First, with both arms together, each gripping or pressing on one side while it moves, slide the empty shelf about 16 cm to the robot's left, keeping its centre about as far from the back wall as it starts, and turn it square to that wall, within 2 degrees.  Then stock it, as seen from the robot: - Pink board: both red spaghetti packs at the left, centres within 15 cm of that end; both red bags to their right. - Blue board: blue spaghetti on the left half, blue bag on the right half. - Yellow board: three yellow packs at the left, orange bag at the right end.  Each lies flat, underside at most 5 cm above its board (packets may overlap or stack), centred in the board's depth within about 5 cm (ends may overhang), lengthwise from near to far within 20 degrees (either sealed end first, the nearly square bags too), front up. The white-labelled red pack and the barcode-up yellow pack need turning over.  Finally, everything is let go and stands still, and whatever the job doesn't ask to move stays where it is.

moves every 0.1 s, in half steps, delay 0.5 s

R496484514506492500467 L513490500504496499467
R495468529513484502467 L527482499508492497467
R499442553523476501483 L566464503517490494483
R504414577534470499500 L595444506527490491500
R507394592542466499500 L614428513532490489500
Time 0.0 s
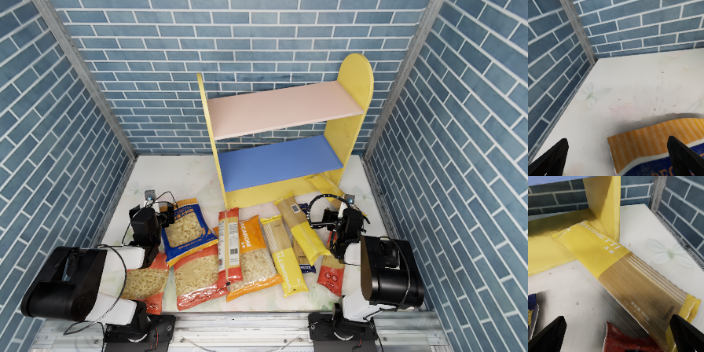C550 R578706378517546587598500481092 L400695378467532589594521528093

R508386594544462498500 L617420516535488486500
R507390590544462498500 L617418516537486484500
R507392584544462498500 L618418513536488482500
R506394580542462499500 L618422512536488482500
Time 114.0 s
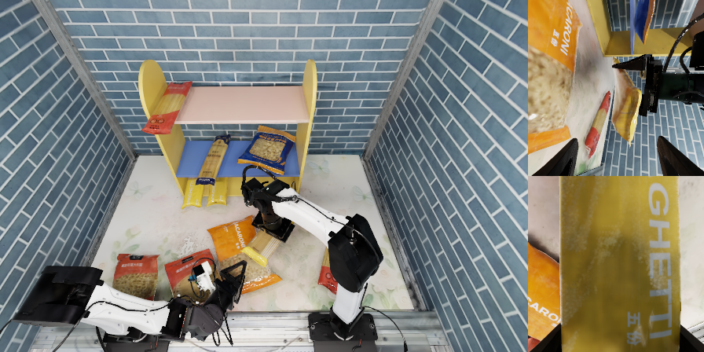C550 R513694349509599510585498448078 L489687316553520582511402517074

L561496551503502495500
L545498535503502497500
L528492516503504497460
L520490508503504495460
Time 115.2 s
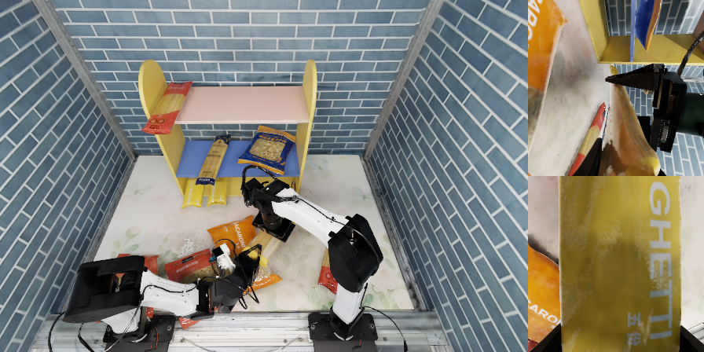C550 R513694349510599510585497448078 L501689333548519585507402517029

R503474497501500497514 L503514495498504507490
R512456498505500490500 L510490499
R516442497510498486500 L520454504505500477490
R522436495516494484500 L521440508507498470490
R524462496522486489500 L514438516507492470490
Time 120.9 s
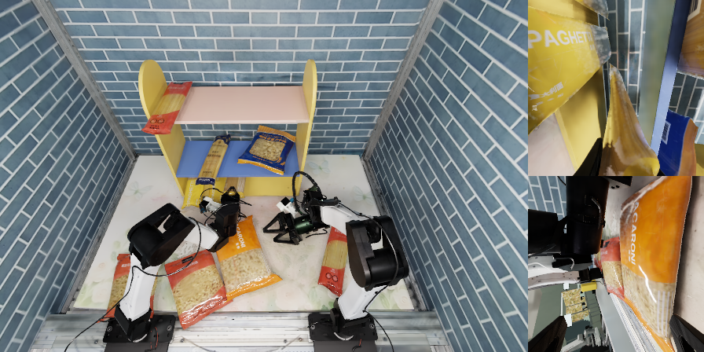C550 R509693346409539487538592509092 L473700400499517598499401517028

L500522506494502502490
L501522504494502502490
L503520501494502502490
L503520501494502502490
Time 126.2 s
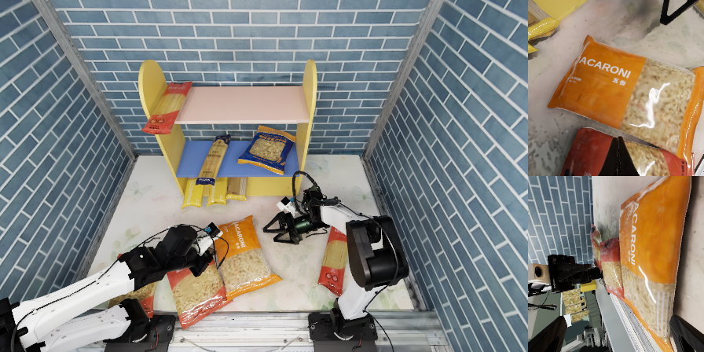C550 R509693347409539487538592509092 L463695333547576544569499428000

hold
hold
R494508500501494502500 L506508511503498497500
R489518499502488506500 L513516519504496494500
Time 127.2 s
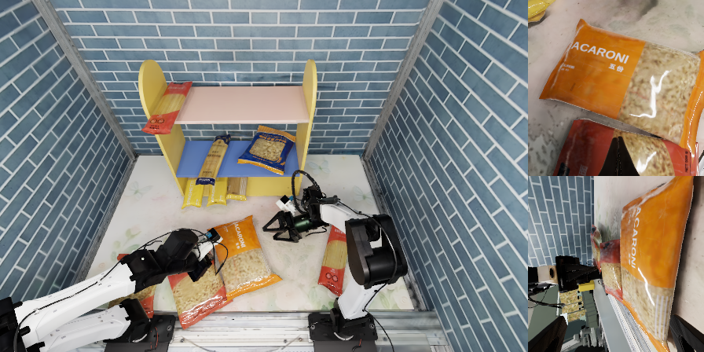C550 R509694348409539487537592513092 L461700331545579541568500426000

R459528478491498503500 L521514525508496491500
R451524474488500502500 L515510518504494494500
R446516476488502502500 L509508514503494497500
R445508480491502503500 L506510511501494497500
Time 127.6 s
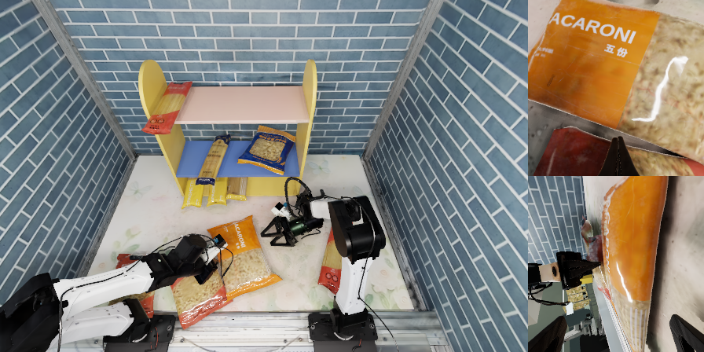C550 R507707349410537477536593509092 L463713332543582539568500426000

R447498486495502504500 L509512510
R447498486 L511514509
R443498481 L515518508
R439498476 L517520507
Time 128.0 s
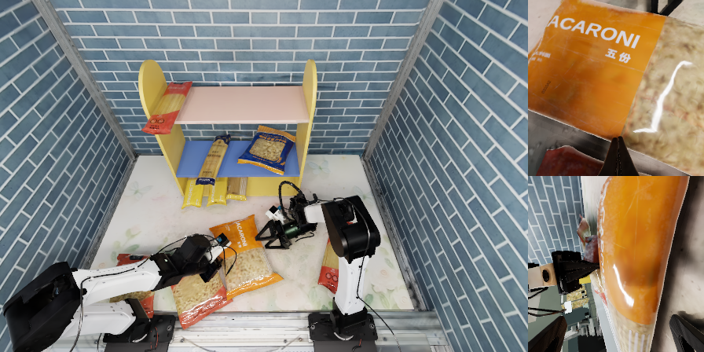C550 R501711347410537476536593509092 L466715335545579542568500427000

R443498475 L513522502
R447500473 L509522497492500503500
R453500473 L509520495491500503500
R455500471501492502500 L508520493490500501500
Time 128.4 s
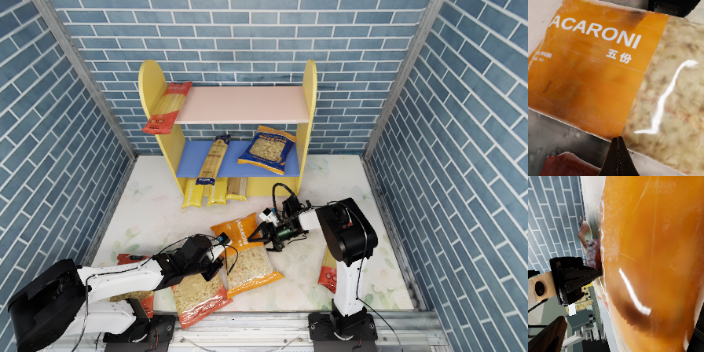C550 R494711346410536477535593507092 L467715336545578544569501428000

R460500469503490501500 L510518492490502501500
R465500470505488503500 L511518490489502499500
R467504469505488503460 L513518487489504499500
R467506469505488503460 L513518487489504497500
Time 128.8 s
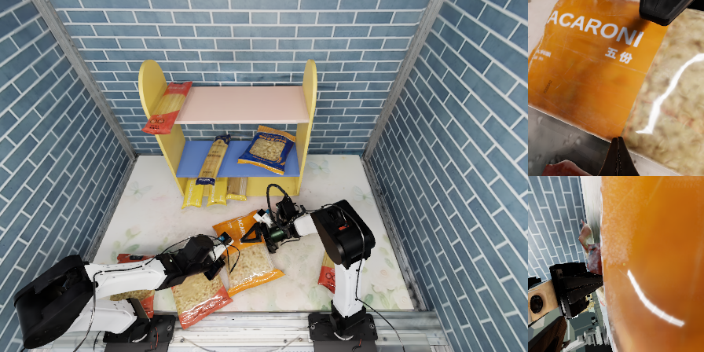C550 R489711345409536478536593504092 L468716338544577546570503429000

R468510466499490503460 L518516485488506496500
R469506458485488505460 L525514479485510492500
R468504456481488506460 L528512478485512492500
R472506454478488505460 L530510477484512490500
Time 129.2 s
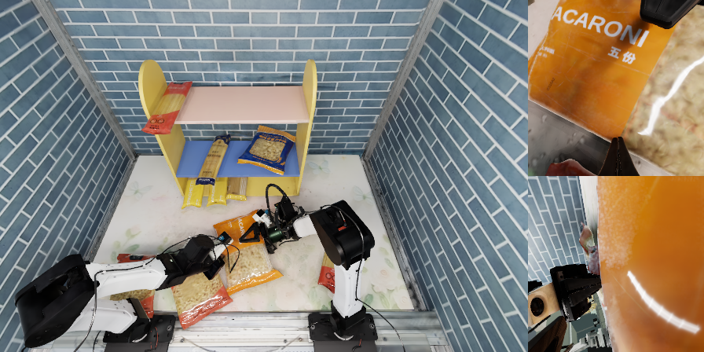C550 R488711346409536479536593504083 L467716339542577548571505430000

R472508453476488504461 L530512475484512490500
R474510452476488504461 L527512474484512490500
R482508451476486504490 L522512470482514491500
R488506451475486502490 L514510466481514494500
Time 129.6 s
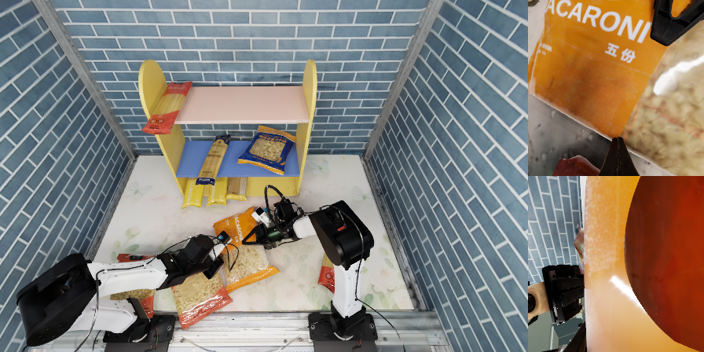C550 R488713347410540483537592514041 L465717340538578550573508432000

R499500454473486502490 L501504460479514494500
R510494454471486501490 L489498455478514497500
R511472458470490499490 L481472456477512499500
R513452464472494497490 L475448462480508502500
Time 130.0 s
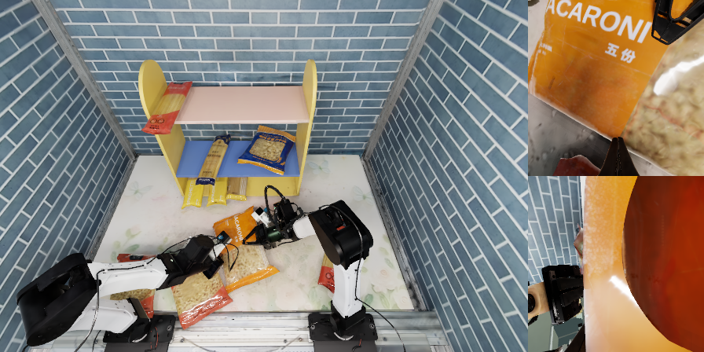C550 R487713348409539483537592514039 L465717340537578550573508433000

R510426465477496499490 L473402477488504502500
R503402472482496502490 L480364490494502500500
R497400484494496508490 L483352493496500499500
R491404497503496514490 L478362490496500501500
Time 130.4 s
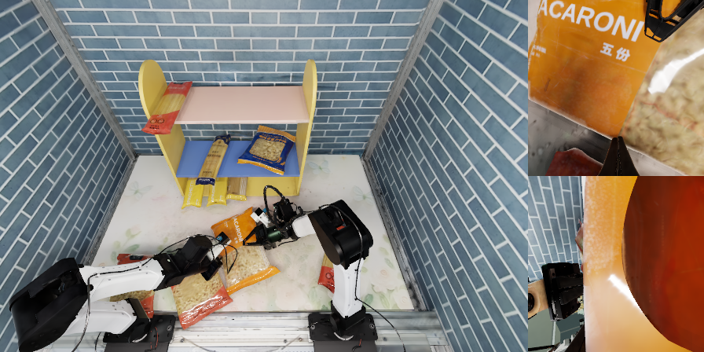C550 R488712346410538479536592514039 L464716336541579545571504429000

R489428497505496515490 L480410490493500504500
R489450497504496513490 L483444493495500504500
R489458497504496513490 L487478494495500504500
R487460500505494515490 L491488497
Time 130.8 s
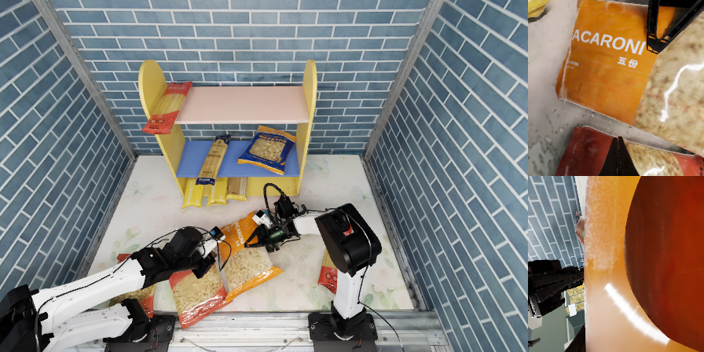C550 R490706341412541474542591503039 L462699334544579543569500428000

R487458500505494515490 L497484503
R487458500505494515490 L500480506
R487458500505494515490 L503478508
R489462499505494515490 L504478507503498495500
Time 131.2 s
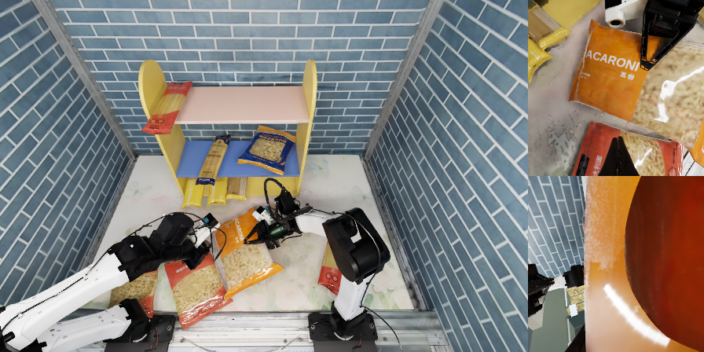C550 R490701341412541475542591503039 L461684334544579543569501428000

R491472497503494514490 L504478507503500495500
R494482496499496511490 L504484505
R495492497500498506490 L501492504
R497496499
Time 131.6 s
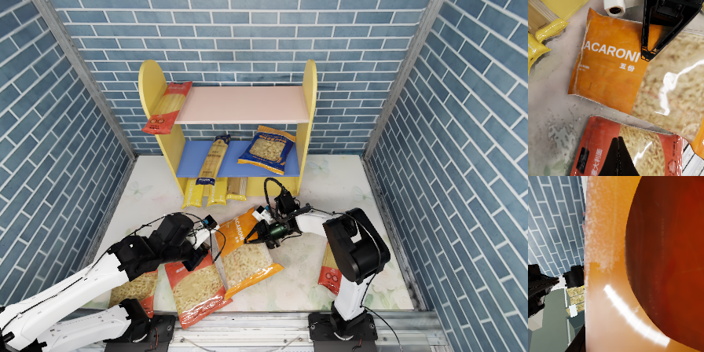C550 R490700342412541476541591504039 L460685333542581541569501428000

hold
hold
R501504497
R501504497
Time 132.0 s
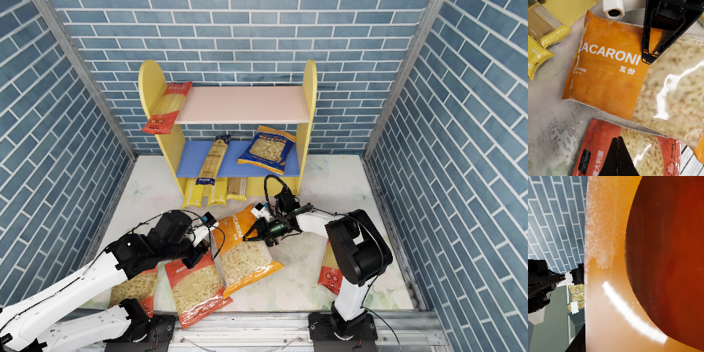C550 R489696342411537475537593506039 L460682334544579542569500428000

R501504497
R504506507498508501490
R508506516499518503490
R519500532499534511490
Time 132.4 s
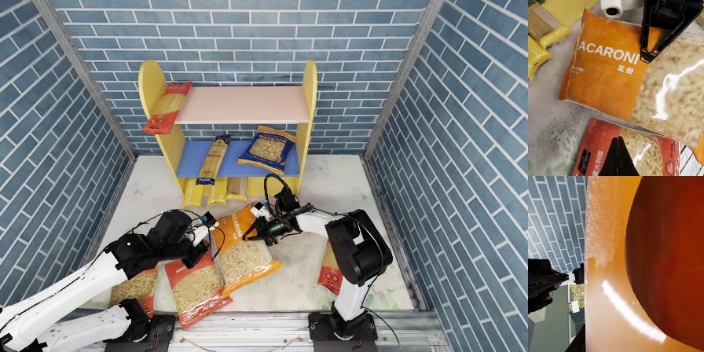C550 R488695342410535475535593506039 L460682334544579542569500428000

R527490550503548514490
R538478572507564521490 L501500504499496498500
R543464591512576523490 L502500506501494496500
R545460603516584524490 L516500518503476484540
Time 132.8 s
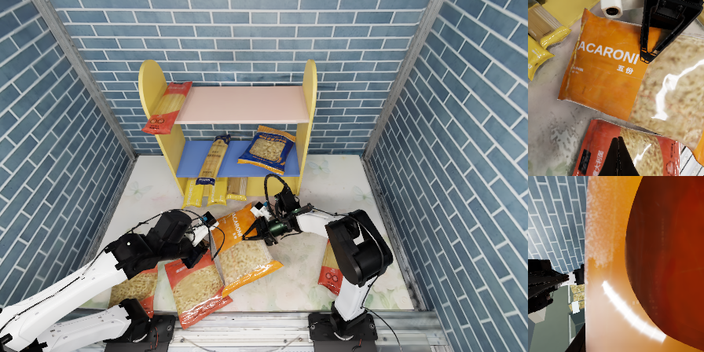C550 R489695342409535476535594506039 L460682334544579542569500428000

R548454613518590523490 L528500529506460473540
R551452616521592525490 L554506537507432445540
R558450618521594525490 L573516537504412423540
R557456610520588523490 L582512530498402398540
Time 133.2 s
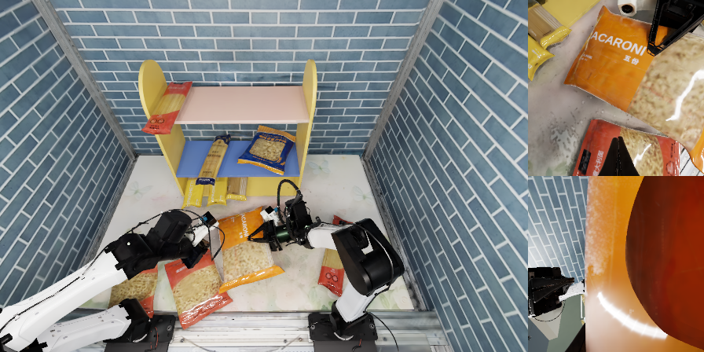C550 R493696342404528491528596494039 L460682334544579542569500428000

R557466603517582520490 L582494530496398379527
R550476587516568516490 L564476521490402362511
R540478571514554510490 L551464513486408349500
R532476557517542507490 L527460506477418343500
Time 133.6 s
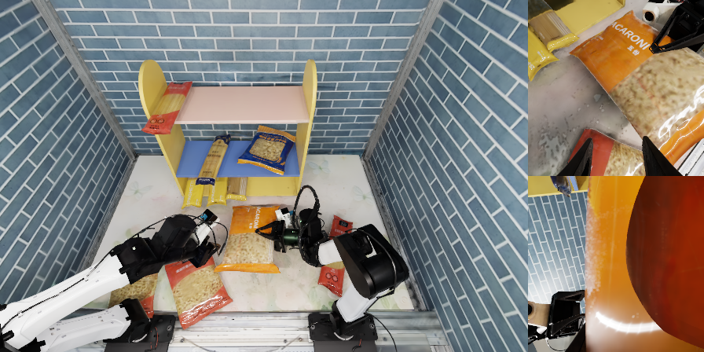C550 R499695349405521521518597485039 L466683335546573551580491440056

R527474550518534504490 L512460498472428341500
R526474546520532504490 L496462495474442357500
R523476545520530504490 L486468490474454372500
R523476545520530504490 L485478492481468410500
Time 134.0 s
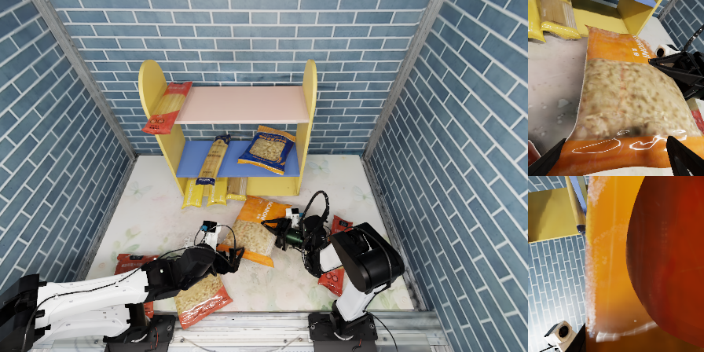C550 R503695356411517543509598481039 L478689334551553568584451476091

R523476545520530504490 L485490494487480441500
R525476544520530504490 L487494498493486466500
R525476542518528503490 L486504496496492482500
R521474537518526503490 L485510494497494491500
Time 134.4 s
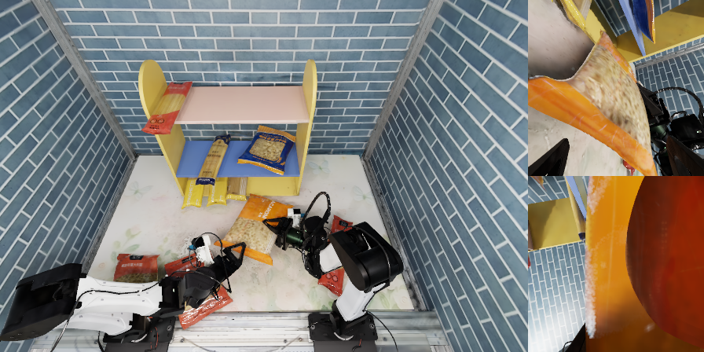C550 R503695357413516546507598479039 L483689332553528580540409506091

R517472532516522503490 L485512494499496496500
R513474527514518504490 L485516494
R511480522511514503490 L485516494
R506488513507508502490 L488514496
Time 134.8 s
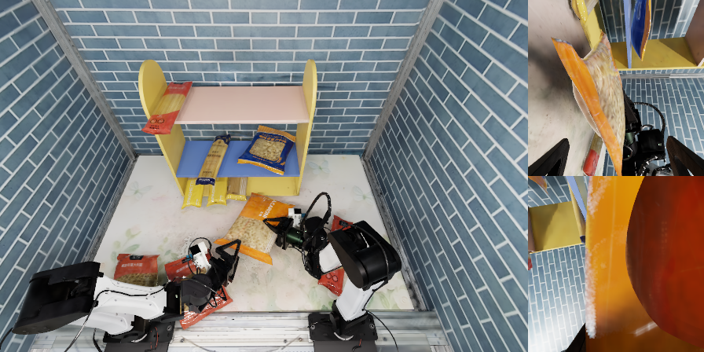C550 R504695358414516549507598480039 L484687332552518584511402514091

R504494507504504501490 L493506498
hold
hold
hold
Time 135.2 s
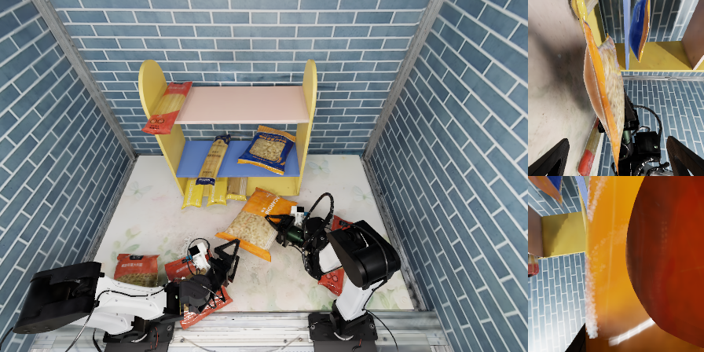C550 R505693361418513555505599485039 L483687331552517584509401514091

hold
L515494512499502498500
L528488522500506494500
L549486553501508491500
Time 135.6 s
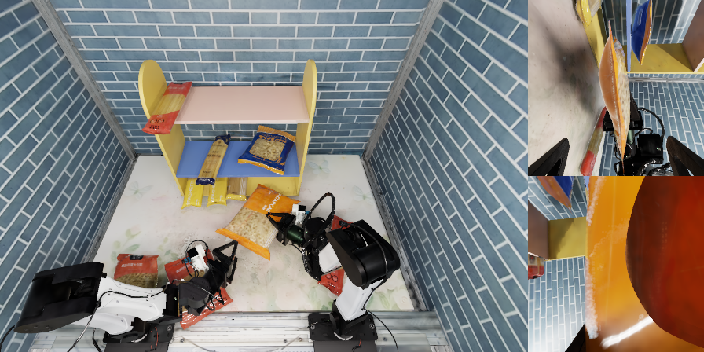C550 R506692362419511558504599487039 L482688331551516585508401514091

L566480579503508489500
L574484591504508492500
L574490589504508494500
L556496566506508498500
